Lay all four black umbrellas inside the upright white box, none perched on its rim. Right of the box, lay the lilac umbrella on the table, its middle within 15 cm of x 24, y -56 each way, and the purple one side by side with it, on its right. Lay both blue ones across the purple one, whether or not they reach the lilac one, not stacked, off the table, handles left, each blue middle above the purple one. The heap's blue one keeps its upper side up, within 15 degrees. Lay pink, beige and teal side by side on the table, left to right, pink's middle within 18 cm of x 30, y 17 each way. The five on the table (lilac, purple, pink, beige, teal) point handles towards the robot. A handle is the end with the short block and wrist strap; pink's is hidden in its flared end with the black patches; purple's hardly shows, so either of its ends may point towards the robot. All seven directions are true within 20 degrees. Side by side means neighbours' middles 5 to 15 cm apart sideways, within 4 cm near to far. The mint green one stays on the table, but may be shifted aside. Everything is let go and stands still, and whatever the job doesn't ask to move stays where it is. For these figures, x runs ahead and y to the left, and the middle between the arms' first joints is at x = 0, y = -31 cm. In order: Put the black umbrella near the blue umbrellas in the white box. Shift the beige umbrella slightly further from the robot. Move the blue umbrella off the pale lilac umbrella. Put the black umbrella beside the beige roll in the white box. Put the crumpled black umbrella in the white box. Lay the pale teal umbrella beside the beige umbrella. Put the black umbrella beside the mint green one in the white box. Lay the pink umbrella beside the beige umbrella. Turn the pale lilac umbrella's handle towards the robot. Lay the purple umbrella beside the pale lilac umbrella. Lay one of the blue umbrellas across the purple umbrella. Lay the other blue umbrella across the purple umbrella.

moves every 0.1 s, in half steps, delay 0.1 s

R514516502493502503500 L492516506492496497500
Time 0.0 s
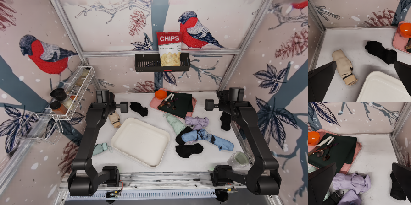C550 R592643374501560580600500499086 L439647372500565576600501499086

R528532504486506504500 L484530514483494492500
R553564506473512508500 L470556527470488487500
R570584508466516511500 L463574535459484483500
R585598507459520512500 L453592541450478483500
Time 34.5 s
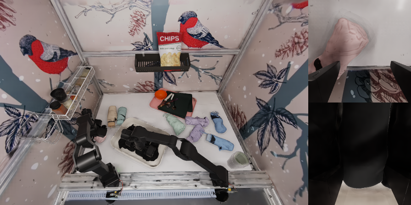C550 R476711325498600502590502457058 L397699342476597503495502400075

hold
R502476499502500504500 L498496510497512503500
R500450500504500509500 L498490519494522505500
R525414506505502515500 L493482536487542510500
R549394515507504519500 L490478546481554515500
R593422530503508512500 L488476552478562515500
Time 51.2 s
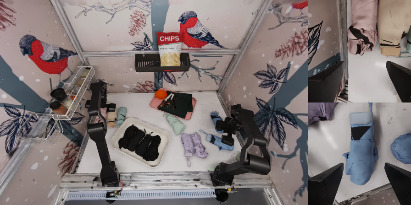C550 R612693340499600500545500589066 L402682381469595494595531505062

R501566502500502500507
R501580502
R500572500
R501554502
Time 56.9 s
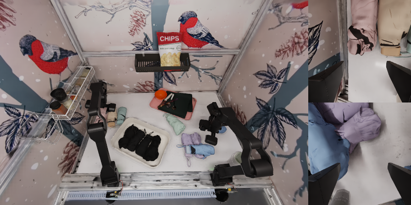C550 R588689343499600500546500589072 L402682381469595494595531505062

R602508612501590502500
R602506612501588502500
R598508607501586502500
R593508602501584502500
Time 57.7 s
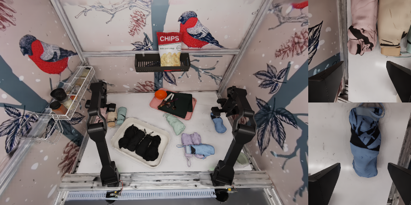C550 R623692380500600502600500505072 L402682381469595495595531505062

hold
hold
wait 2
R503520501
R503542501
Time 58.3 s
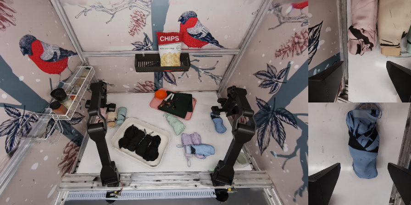C550 R623693380500600502600500503072 L402682381469595495595531505062

R502566504
R500580504
R502570504
R501554502498498501500
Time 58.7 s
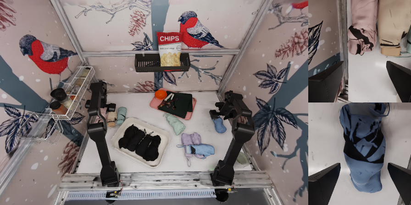C550 R623706381500600502600500503072 L402682381469595495595531505062

R502540504
R501536502
R500520500
R498508501
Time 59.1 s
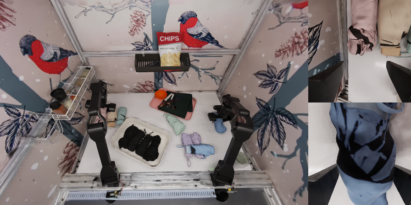C550 R623714381500600501600500504072 L402682381469595495595531505062

hold
hold
R500500500500500500460
R500500500500500500460
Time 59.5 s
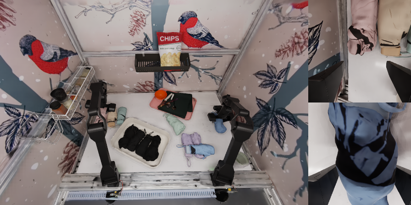C550 R623714381500600501600500504065 L402682381469595495595531505062

R500500500502500499460
R500500500500500500467
R500500500500500500471
R500500500500500500472
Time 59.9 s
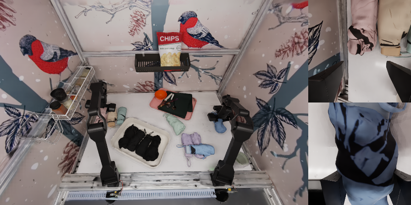C550 R623714381500600501600500504039 L402682381469595494595531505062

R499500498500500500472
hold
R500482500
R500466500
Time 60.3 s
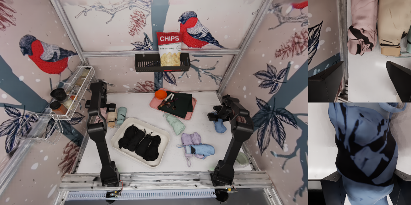C550 R623714381500600501600500504039 L402682381469595494595531505062

R487434491502488499490
R473412479502478499490
R433428456500446500490
R402456435499420498490
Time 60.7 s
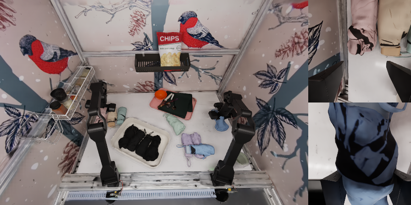C550 R619701378500600502599500516039 L402682381469595494595531505062

R383486422499404498490
R384496421499404498490
R384500421499404498490
R384500419499402498490
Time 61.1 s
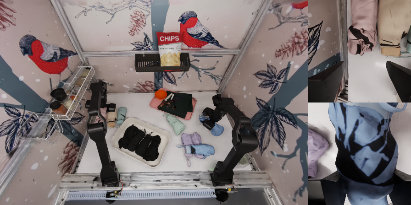C550 R596697363499600500569500572039 L402682381469595494595531505062

R391504425502408499490
R397508429502414499490
R419518445502432499490
R439526458500450500490
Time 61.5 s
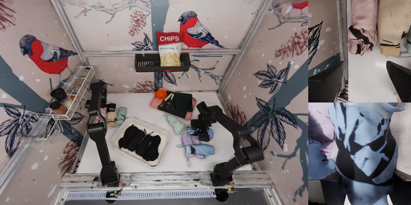C550 R575698348499600500514500599039 L402682381469595494595531505062

R471532480500476500490
R489532494500492500490
R499518503
R501506502
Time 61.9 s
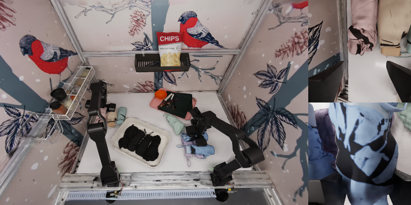C550 R569704344499600500498500600039 L402682381469595494595531505062

hold
hold
hold
R500500500500500500535
R500500500500500500535
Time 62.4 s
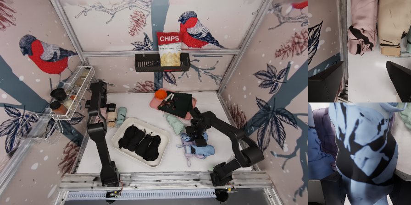C550 R569704344499600500498500600040 L402682381469595494595531505062

R500500500500500500531
R500500500500500500509
hold
hold
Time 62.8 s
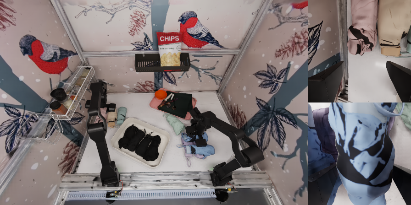C550 R569704344499600500498500600074 L402682381469595494595531505062

hold
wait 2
R499478498
R501456497
R501422497
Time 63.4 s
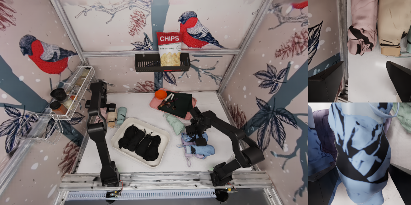C550 R569701344498600500498500600072 L402682381469595494595531505062

R502402495
R503410497
R502434495
R500468500
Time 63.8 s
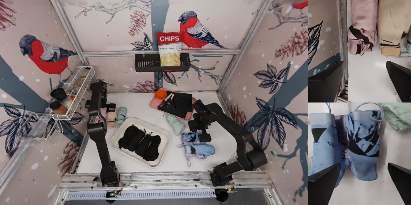C550 R569684343499600500498500600072 L402682381469595494595531505062

R500488500
hold
hold
hold
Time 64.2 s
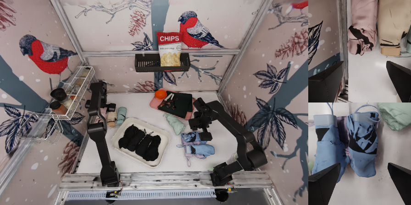C550 R569682343498600500498500600072 L402682381469595494595531505062

hold
hold
hold
hold
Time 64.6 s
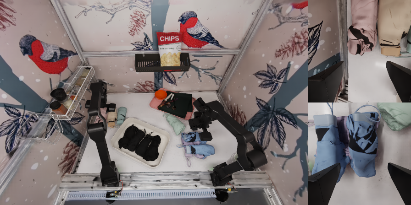C550 R569682343498600500498500600072 L402682381469595494595531505062

hold
hold
hold
hold
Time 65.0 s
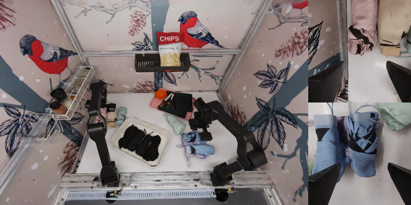C550 R569682343498600500498500600072 L402682381469595494595531505062

hold
hold
hold
hold
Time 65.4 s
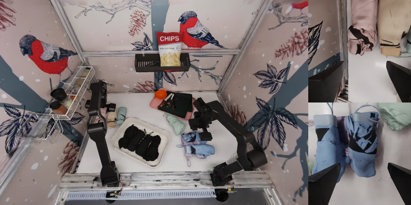C550 R569682343498600500498500600072 L402682381469595494595531505062

done
